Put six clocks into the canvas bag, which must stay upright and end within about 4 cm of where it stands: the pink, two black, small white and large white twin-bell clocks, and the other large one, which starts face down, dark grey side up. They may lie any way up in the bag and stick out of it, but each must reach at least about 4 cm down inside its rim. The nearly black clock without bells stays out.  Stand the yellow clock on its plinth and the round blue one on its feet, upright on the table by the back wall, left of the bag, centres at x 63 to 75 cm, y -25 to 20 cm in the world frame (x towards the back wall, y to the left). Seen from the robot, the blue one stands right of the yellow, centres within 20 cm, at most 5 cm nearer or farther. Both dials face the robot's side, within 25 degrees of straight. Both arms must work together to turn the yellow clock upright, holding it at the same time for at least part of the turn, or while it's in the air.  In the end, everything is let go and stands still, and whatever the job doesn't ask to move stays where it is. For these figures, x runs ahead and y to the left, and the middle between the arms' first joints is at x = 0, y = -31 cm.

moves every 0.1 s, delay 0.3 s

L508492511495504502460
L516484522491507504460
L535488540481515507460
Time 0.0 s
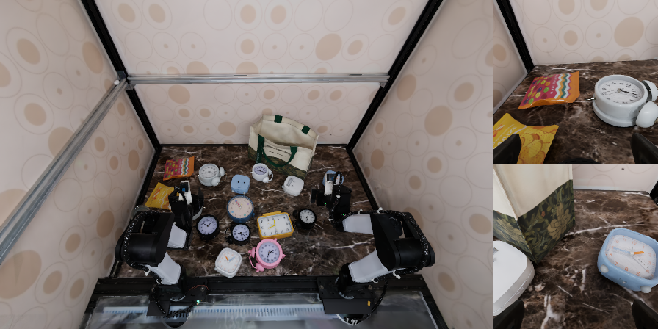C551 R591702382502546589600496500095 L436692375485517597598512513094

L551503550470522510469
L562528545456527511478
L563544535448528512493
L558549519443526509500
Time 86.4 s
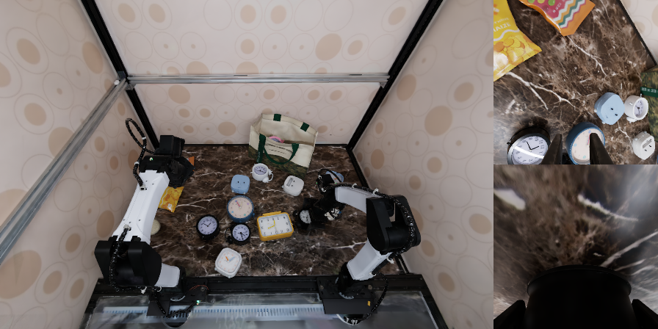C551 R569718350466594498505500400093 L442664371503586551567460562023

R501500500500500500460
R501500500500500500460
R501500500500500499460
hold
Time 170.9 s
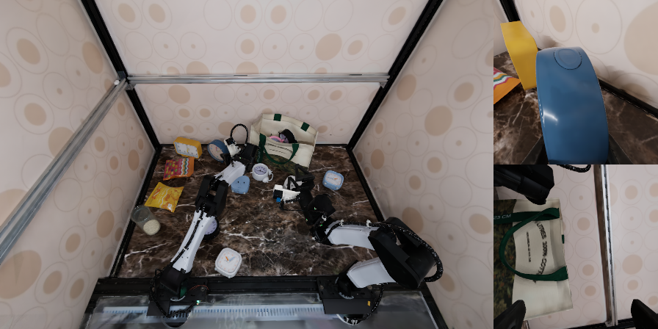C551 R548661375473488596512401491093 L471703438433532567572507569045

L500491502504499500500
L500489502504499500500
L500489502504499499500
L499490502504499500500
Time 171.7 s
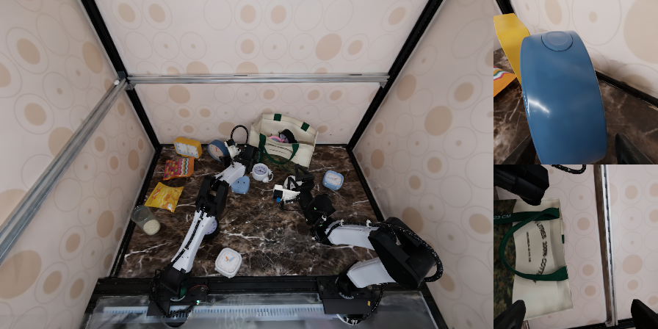C551 R548661375473488596512401491093 L471707438434534567574510567067

L500491501
L500492501
L500493501
L501493501
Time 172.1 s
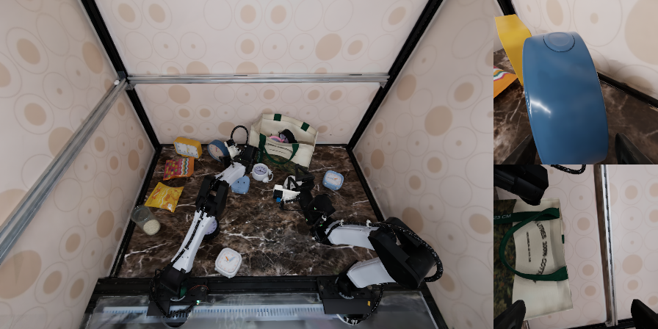C551 R548661375473488596512401491093 L471706438434533567573509568067

L501493501
L500493501
L500493501
L501493501
L501495501
L500497500
hold
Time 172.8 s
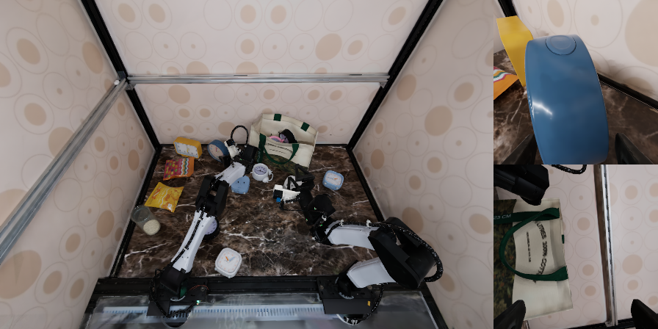C551 R548661375473488596512401491093 L471706438433532567573509568067

hold
L500503499
L500504499
L500505499
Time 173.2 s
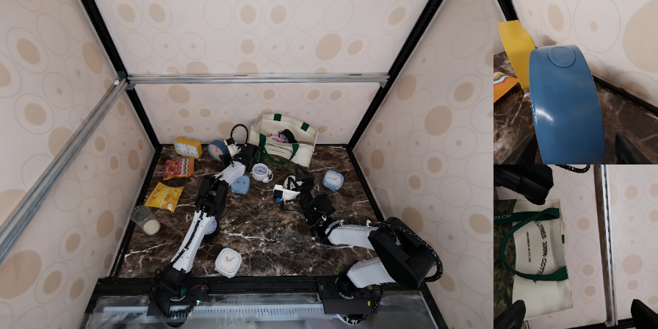C551 R548661375473488596512401491093 L471704439434532568573507568067

L500504499
L500504499
L499504499
L499504500
L511500490
L522496479
L529490468496503497500
L534484460493507493500
L522465463491513487500
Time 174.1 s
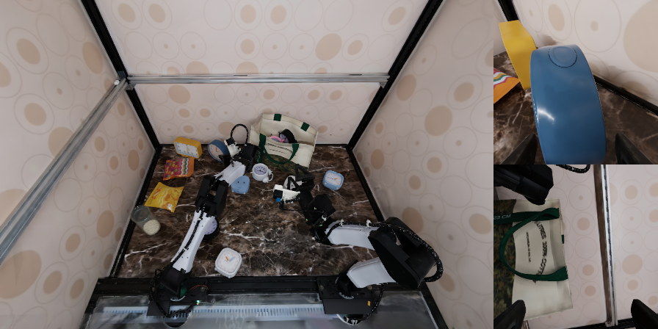C551 R548661375473488596512401491093 L471704438433532567573509568067

L508452470489518482500
L504448471491522481500
L505450472494524482500
L506467465495524486500
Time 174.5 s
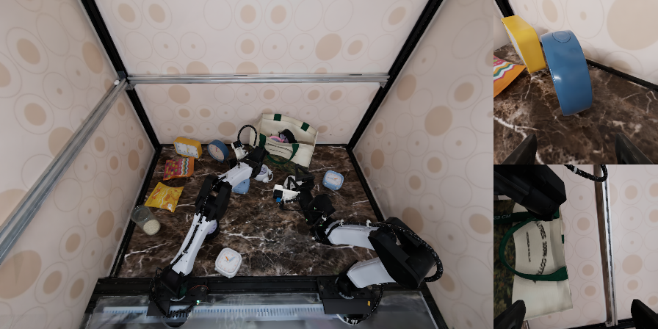C551 R548661375473488596512401491093 L481697425442541570579511560067

L509481461495524489500
L499512477494518493500
L491533497494513495500
L484549519493506496500
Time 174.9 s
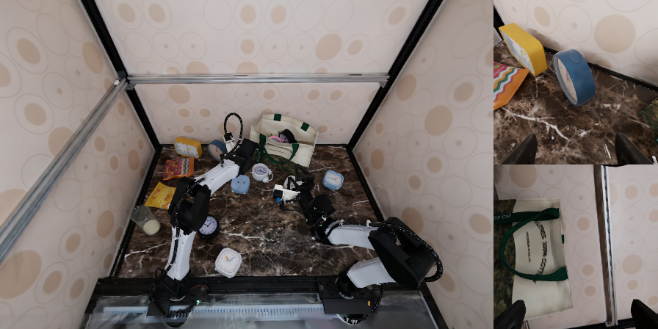C551 R548661375473488596512401491093 L479679413463553577590500543067

L480557529491502497500
L481557534491499497500
L482555535490498497500
L484543532493498497500
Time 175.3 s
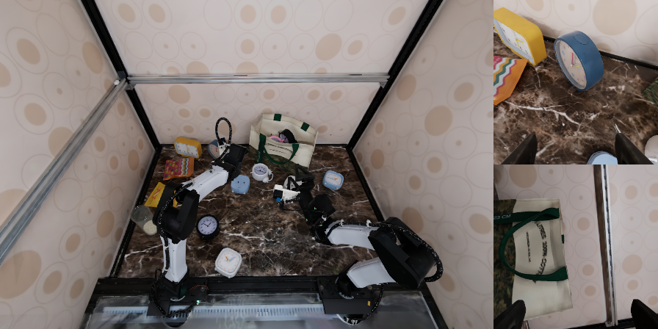C551 R548661375473488596512401491093 L474683408472558576594499534067

L484536527494497496500
L491527516495499497500
L498522509496501498500
L503518504496502498500
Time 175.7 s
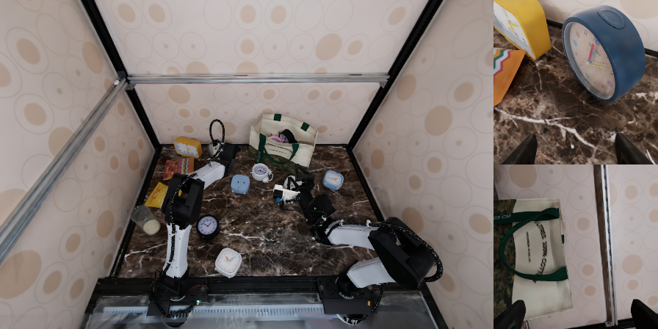C551 R548661375473488596512401491093 L465698419469565569592501540067

L505516503497502498500
L505516504497501498500
L505516504497501499500
L503515503
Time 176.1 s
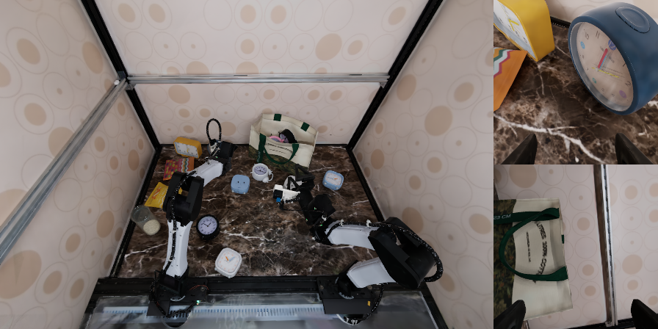C551 R548661375473488596512401491093 L462700421469567567591501541067

L502510500
L501504500
hold
hold
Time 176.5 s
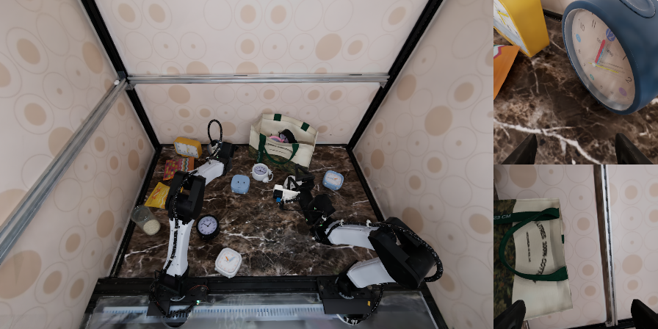C551 R548661375473488596512401491093 L463704422470569566592502540067

hold
L503502506501500500460
L506506512501500500460
L509511517501500500460
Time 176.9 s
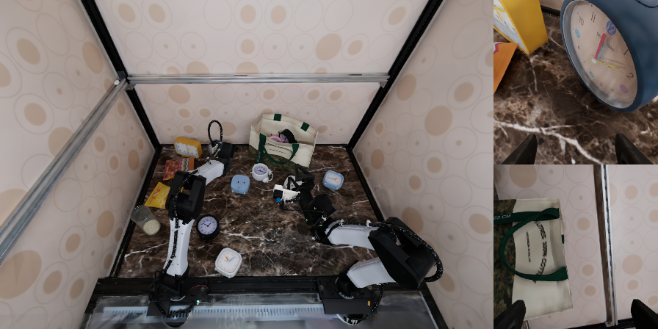C551 R548661375473488596512401491093 L463705421470569566592502540067

L510514518500500500472
L509515518500499500482
L509514518
L511509518
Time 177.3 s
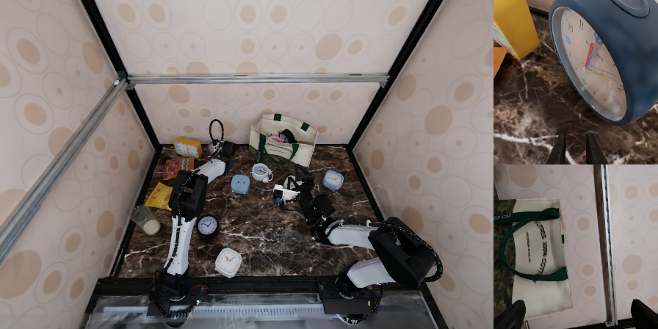C551 R548661375473488596512401491093 L465706426470568567592501540009

L513504517
L514501516
L514500514
L512503510
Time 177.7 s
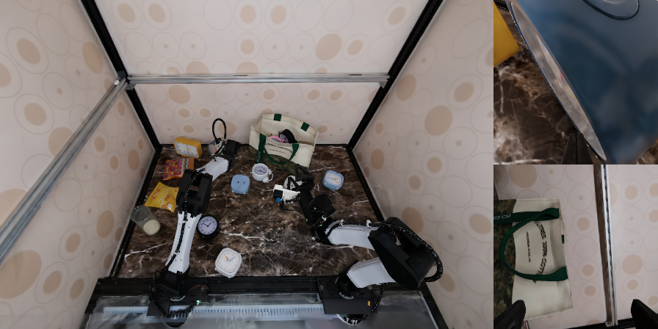C551 R548661375473488596512401491093 L467710434471568567591500541000

L509505507497499502500
L504507501497499503500
L500506497497499503500
L498506494498499503500
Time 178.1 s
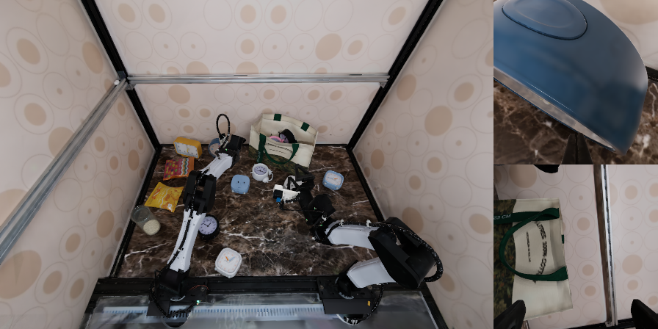C551 R548661375473488596512401491093 L472709440472568568592498540000

L499504496499499502500
L499503496
L499503496
L499503497
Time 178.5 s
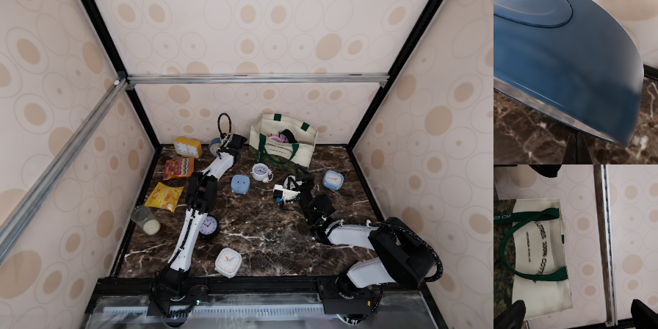C551 R548661375473488596512401491093 L473710441472569567592499540000

L499502498
L500499499
hold
L500498501
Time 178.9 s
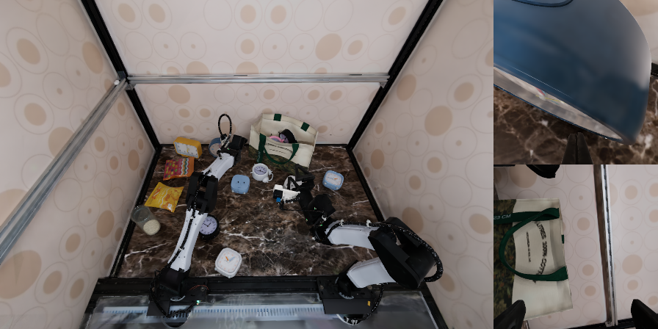C551 R548661375473488596512401491093 L473711440471569566592500540000

L500496501
L501496501
R490506511493497508500 L500486491
R481512523487493516500 L500474481
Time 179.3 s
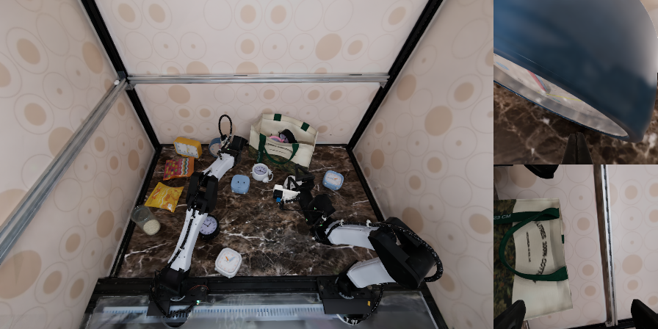C551 R548661375473488596512401491093 L473712440470569566591502541000

R471520535478490526500 L497452473501506498500
R467529540471488532500 L497425475505512495500
R468536539466489536500 L479414474511516496500
R469540537462490538500 L465419470516520498500
